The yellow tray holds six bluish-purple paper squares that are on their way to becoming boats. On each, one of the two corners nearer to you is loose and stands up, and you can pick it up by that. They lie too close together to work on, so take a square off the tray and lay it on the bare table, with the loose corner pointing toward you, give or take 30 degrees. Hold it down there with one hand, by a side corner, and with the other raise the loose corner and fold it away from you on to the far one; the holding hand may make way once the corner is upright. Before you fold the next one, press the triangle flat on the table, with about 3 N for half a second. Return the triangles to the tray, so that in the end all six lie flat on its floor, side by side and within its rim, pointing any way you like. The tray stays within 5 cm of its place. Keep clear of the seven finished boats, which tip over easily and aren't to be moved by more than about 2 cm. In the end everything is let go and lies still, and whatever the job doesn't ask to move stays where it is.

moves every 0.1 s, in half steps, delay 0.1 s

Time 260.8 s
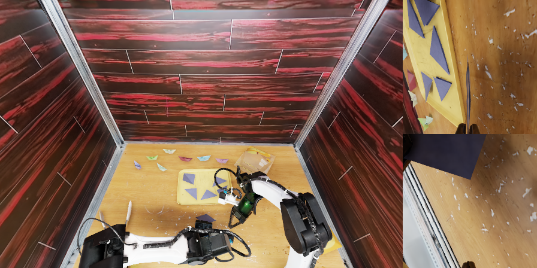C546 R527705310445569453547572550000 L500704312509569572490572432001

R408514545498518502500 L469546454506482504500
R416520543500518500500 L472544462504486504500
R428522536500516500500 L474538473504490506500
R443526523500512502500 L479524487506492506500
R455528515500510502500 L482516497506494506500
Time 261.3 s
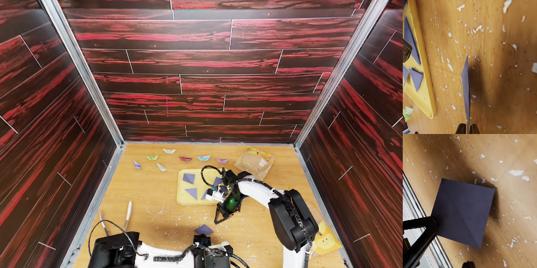C546 R513708314443570456552572547000 L499711303506569572496572431001

R464530506500508504500 L484510501506494508500
R470530502500506504500 L484510503506496508500
R482530497498504502500 L486508503507498510500
R488526499 L486508503507498510500
R492522500 L486512505507500510500
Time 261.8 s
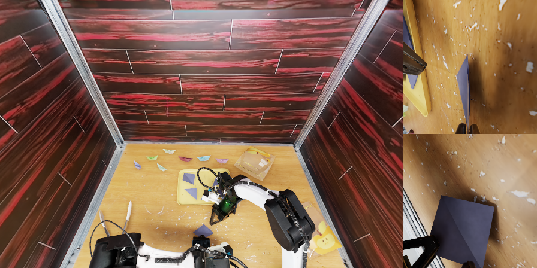C546 R508711314442570458553571546000 L498712302506569572499572431001

R492518500 L486518507507500510500
R492514500 L488522507507500510500
R492514500 L492518508504500508500
R492514500 L494512508504500506500
R490512501 L494508506504500506500
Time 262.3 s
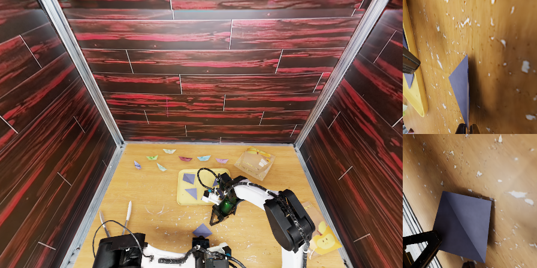C546 R508712314442570459554571545000 L497714303504569573498573431001

R492510500 L494506504504500508525
R494508500 L492504506504500508525
R498504500 L492504506504500508514
L492502506504500506500
L494502504504500506500
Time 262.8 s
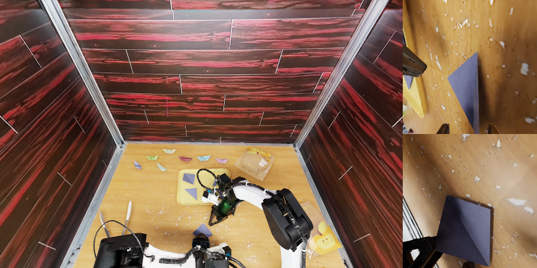C546 R507714314441569459553572545000 L497715303504568573498573432026

L494502502502500506500
L496502502
hold
hold
hold
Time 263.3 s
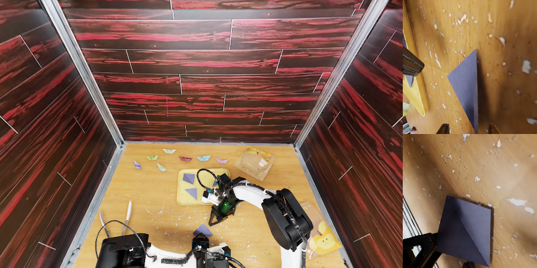C546 R507714314441569459553572545000 L496715303503567574496574433026

hold
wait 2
L504498500
R498504498 L504498500
R496510494
R494514492502500502500
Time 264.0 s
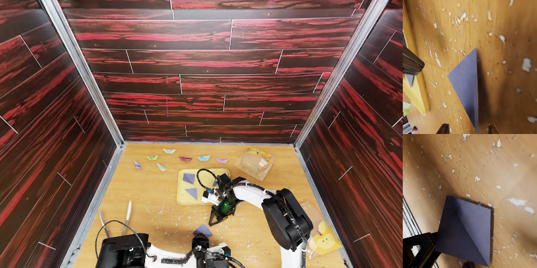C546 R507714314441569458553572544000 L496715303502567574496574433026

R494514494
R492514496
R488512501
R488514499
R488512497
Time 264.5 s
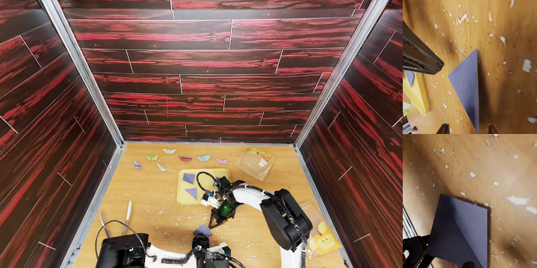C546 R507717312441569458553572545000 L496715303502567574496574433026

R490514497
R490514497
R490512501
R492506502
R494502504
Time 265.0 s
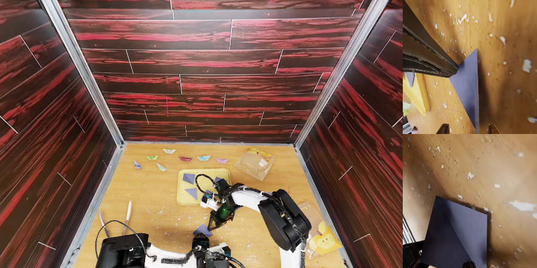C546 R506719311441569459553572545000 L496715303502567574496574433026

R494500502
R494500502
R496500502
R498506500
R500512498498500498500
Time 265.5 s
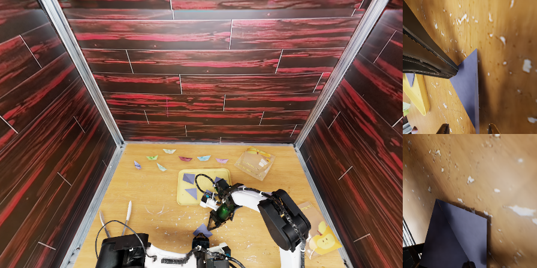C546 R506719311440569459552572545000 L496715303502567574496574433026

R502516496
R502518496494500496500
R502516496496500496500
R502516496496500496500
R504518498496500494500
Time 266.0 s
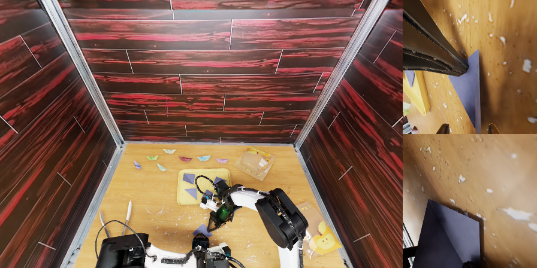C546 R506722310440568457553573543000 L496715303502567574496574433026

R506520498496500494500
R500500500500500500500
R500500500500500500500
hold
hold
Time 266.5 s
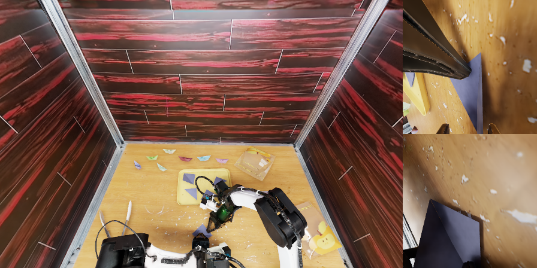C546 R505722310439566456552575541000 L496715303502567574496574433026

R502504502 L504486502
R502506502 L506474506
R502506502 L507470518498502498500
R502506502 L502474528
R502506502 L496478540
R502506502 L503480546
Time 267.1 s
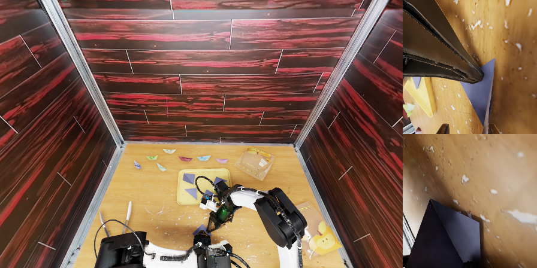C546 R505722310439566456552575541000 L498713306502567574495574433026

R502506500 L504484540500502498500
R502506500 L506488534
R502504502 L507488520
R502504500 L509490510500502494500
R502504500 L506490506500502494500
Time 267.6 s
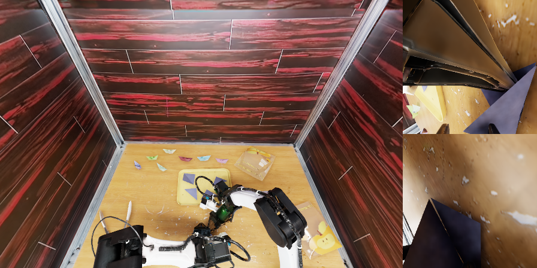C546 R505722310439566456551575541000 L497712312500567574493574433026

R502504500 L506490506500500492500
R507480512506504502500 L504490504500500492500
R511454525510508503500 L502490504500498492500
R534436530510508501500 L498502504500498496500
R554422533508506498500 L492516502498500500500
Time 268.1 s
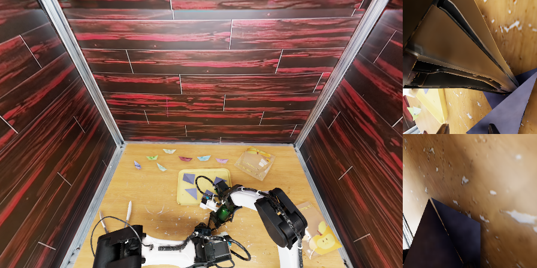C546 R506721311439566457552575541000 L498711313502567574494574433026

R562416529506504498500 L486530501498500506500
R566424502502506500500 L484534501496500506508
R569434474500510500500 L488534501498500506508
R570444456498514500500 L490534503498500506505
R552456463498510500500 L490532501498502508500
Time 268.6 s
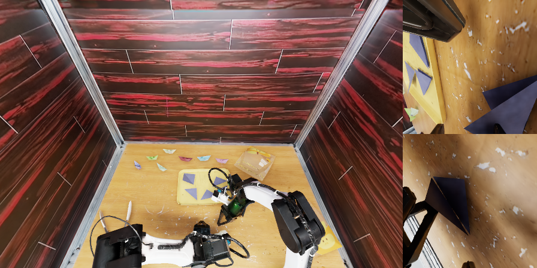C546 R518712313438569463558573537000 L498713314503567574496574433034

R541462474502510502500 L490530501498502508500
R535464480504510504500 L490528501496500508500
R535464478504512506500 L492528500496500508500
R529464484506510506500 L490528501496500508500
R523466487506508506500 L492524498498502506500
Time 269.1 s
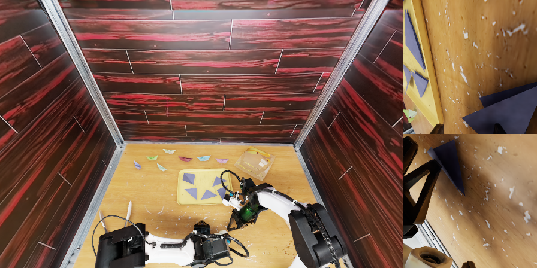C546 R527709308435569468562572531000 L498714315502567574496574433034

R517470489504506506500 L494522498498502506500
R513472489504506506500 L492524496498500506500
R511476489504504506500 L492522498498500506500
R511478487504504504500 L494522500498500504500
R511478487504504504500 L498520500
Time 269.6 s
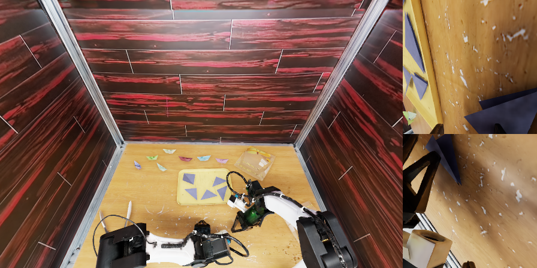C546 R531708305434569471563572528000 L498715315503567574496574433034

R509478489504502506500 L496520500498500504500
R506478494504502506500 L494522496
R502478498504500506500 L494520496
R500478498504500504500 L492520496
R500478498504500506500 L492520496498500506500
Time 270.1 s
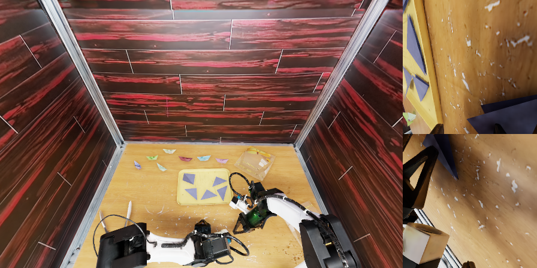C546 R532708304433569472564572527000 L499715315504567574497574433034

R500478498504500506500 L492520496498500506500
R498480498 L492518496
R498486498 L492512496
R496490498 L496506498
R496494500 L496504498
